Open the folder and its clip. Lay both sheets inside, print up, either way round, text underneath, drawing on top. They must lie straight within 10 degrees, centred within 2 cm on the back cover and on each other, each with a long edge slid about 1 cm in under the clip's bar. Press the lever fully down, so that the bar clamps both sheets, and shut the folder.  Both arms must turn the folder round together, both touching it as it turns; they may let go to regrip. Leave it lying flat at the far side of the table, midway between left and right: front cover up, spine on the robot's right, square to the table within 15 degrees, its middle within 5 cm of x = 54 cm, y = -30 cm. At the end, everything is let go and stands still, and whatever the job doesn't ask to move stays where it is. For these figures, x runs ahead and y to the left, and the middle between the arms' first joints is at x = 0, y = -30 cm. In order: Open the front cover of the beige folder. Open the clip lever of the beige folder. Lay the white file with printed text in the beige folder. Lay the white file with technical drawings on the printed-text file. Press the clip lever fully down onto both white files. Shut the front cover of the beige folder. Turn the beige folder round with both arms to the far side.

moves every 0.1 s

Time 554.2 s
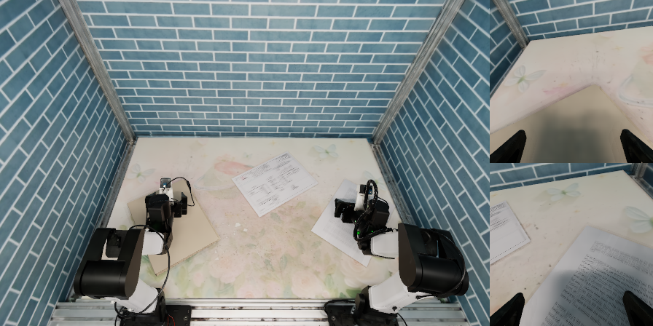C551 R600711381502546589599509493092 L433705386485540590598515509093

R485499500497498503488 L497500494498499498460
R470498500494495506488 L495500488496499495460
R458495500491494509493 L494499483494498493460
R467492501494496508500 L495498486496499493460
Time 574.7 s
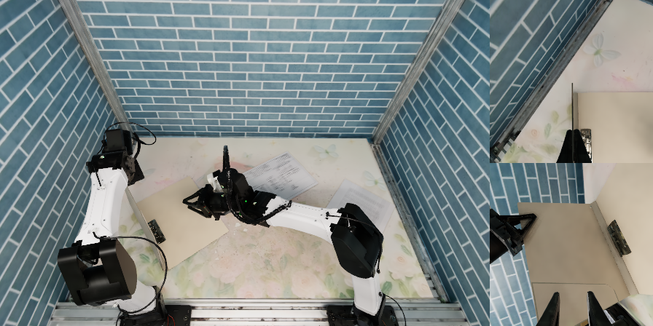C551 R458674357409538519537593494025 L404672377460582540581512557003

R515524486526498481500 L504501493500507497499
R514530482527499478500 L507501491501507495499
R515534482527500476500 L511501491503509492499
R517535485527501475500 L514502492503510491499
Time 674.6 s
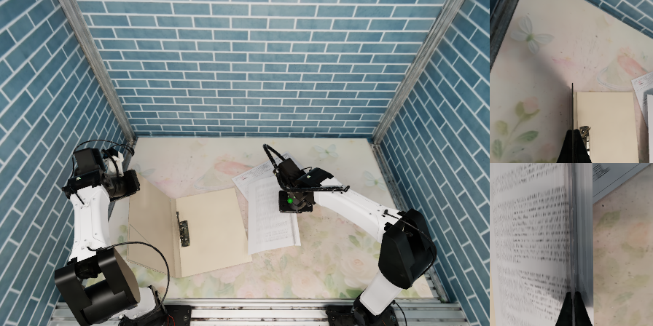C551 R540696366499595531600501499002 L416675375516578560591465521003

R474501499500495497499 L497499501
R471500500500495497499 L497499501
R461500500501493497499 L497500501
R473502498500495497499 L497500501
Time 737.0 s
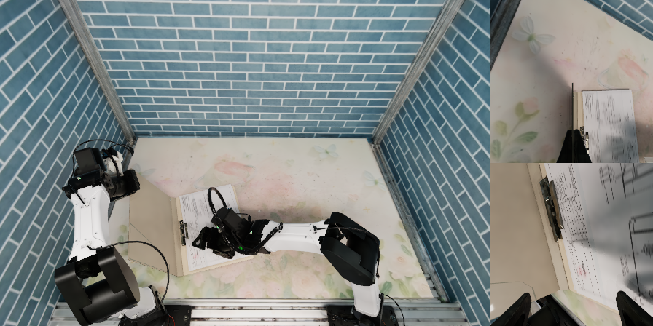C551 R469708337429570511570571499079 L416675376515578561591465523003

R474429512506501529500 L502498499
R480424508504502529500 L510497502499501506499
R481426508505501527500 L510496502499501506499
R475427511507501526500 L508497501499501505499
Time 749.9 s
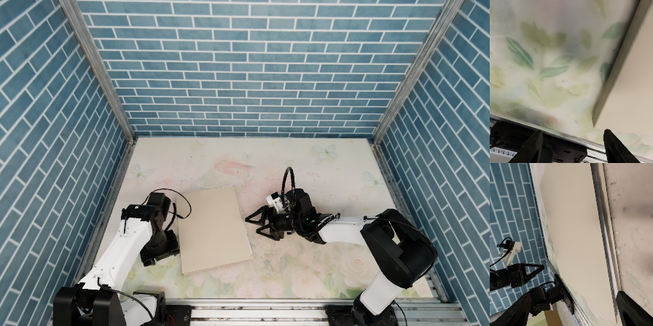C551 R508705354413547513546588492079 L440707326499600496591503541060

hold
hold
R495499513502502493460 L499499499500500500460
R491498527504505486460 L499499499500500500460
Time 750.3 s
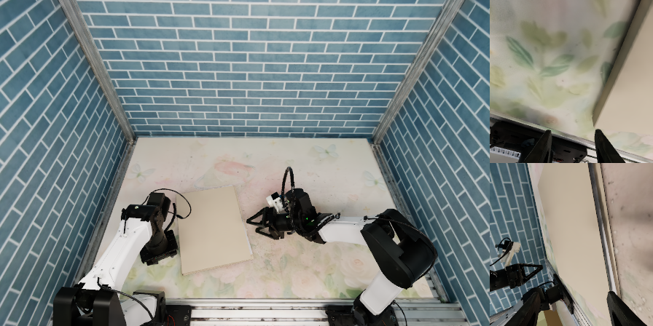C551 R508704355414549514548587492052 L440707326499600496591503541032

R486495540506508480460 L500500500500500500460
R486499545507509476460 L500500500500500500480
R487514540504510472468 L500500500500501500492
R490525538501511469492
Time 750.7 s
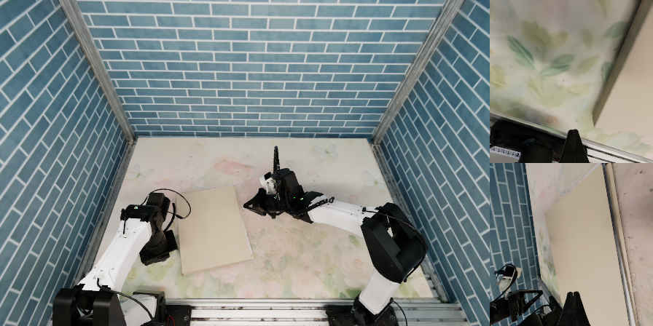C551 R502697370424560525561579496000 L440707326499600496591503542000

R488529537501511470500 L501502500
R486529537502511471500 L502503500
R489527529502509475500 L502504501
R487528528502509477500 L504508502500503500500
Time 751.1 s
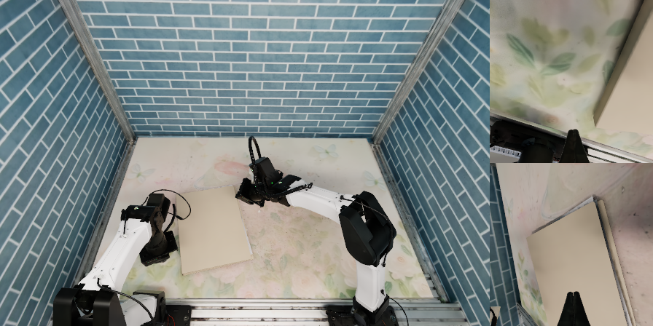C551 R495701381441574532576564493000 L440707326499600495591503542000

R486527528502509477500 L506511503501504500500
R485525528502508479500 L507513504501505500500
R487530524502507481500 L509516505501505500500
R493534518501507482500 L509518507502505500500
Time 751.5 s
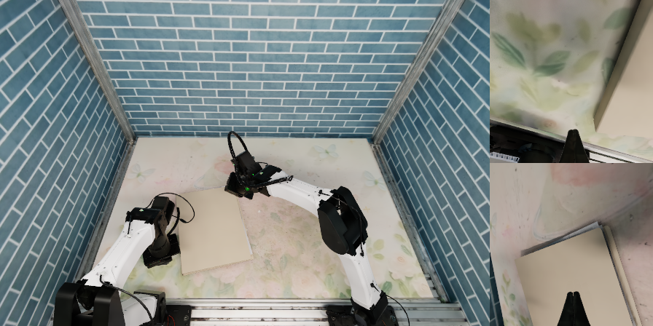C551 R488705390454581537585552490000 L442711325499600493593504537000

R497531512501506485500 L508515507502504500500
R501532506500505489500 L507514508503503500500
R503530502500503492500 L506513509503503500500
R501526502501503494500 L506513507502502500500
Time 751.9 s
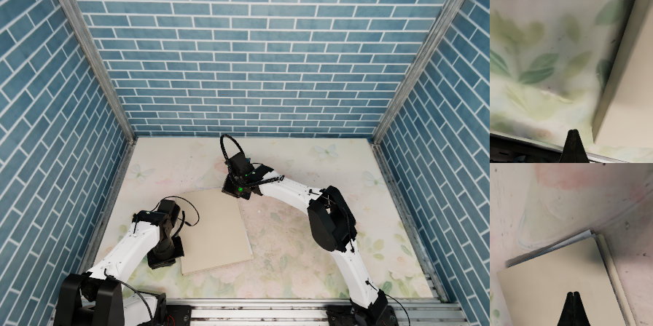C551 R488710392461584538588546488000 L443716325498600494594504534000

R501526501501503495500 L505513507
R501527501501502496500 L504512507
R500527500501502496500 L504511506
R499525501501502497500 L504511506502501500500
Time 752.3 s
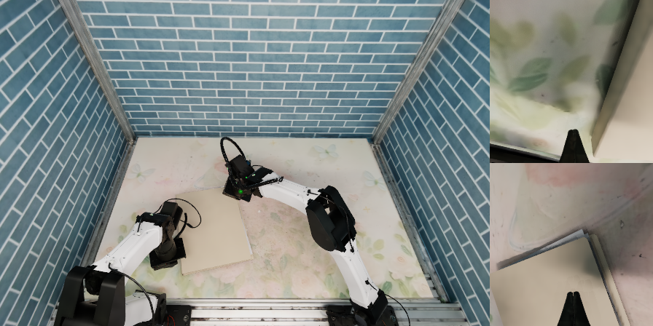C551 R489713392463585538589545487000 L444719325498600494594504533000

R498523502501502497500 L504511506
R498523501501502497500 L504511505
R499523501501502497500 L503509505
R499521500501502496500 L503506505
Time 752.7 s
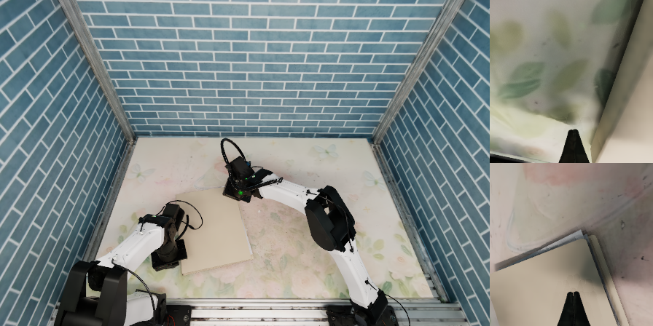C551 R489715392462584538588545488000 L445721326498600494594504533000

R499519501501502496500 L503504505
R499517501501502497500 L502503504
R498517501501502497500 L502503503
R498517501501502497500 L502502502
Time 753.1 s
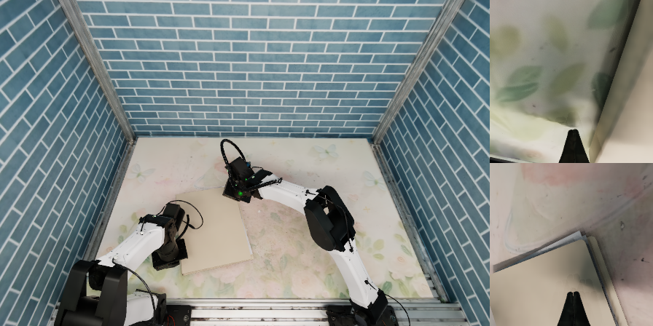C551 R489716392463584539589544488000 L445722326498600495594503533000

R499516500500502497500 L502502502
R500510500 L501502502
R500502501 L500501502
R501502501
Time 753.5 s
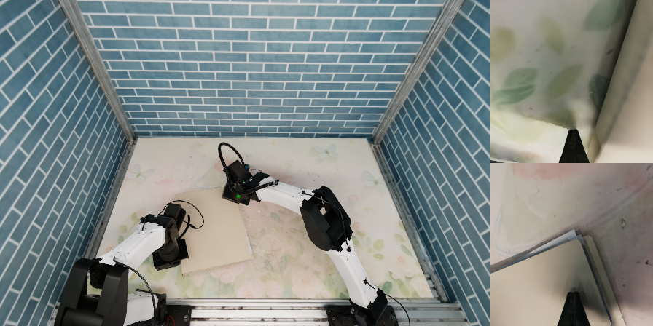C551 R488719392465585540589543487000 L445722327498600495595503532000

R501502500
hold
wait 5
R501503500 L503500500500501500500
R500504499 L506500501500502500500
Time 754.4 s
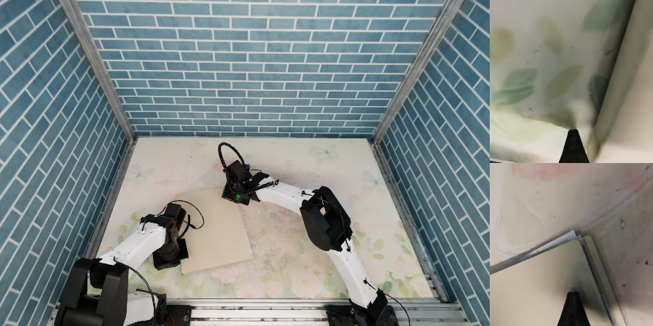C551 R488719392465585540589543486000 L446722327498600495595503532000

R500505499 L510500501500503500500
R501506499 L511500502501503500500
R502506498 L516499499501505500500
R503506496 L520498496502506500500
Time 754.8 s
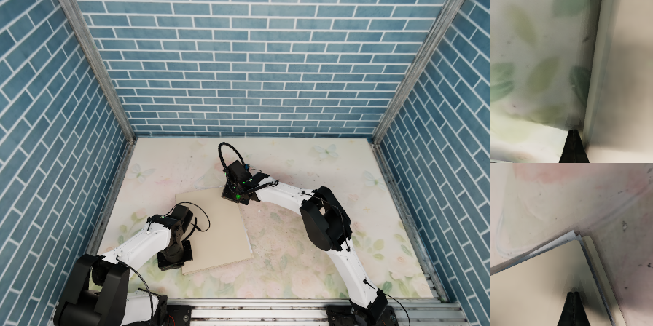C551 R488719393465584541589544487000 L450723326497600494597504526000

R504506495 L527498492502508500500
R505506493 L531498489501508500500
R506507492 L535498488502508500500
R508507490497498499500 L536498489502507499500
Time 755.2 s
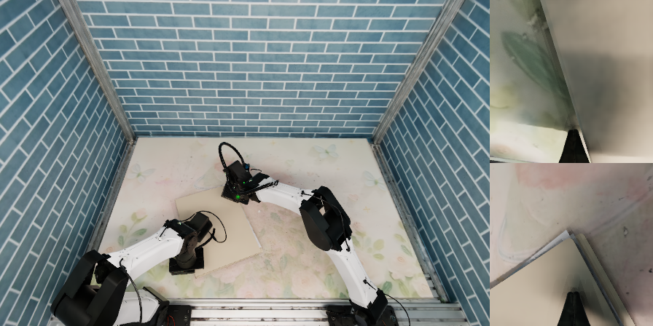C551 R488719394465583543589545487000 L459723321495600495599505512000

R510507489496498498500 L538498491502506498500
R512507487495498497500 L540498494502505497500
R513507486495498497500 L544497498503505495500
R514507484494498497500 L546497499504504494500
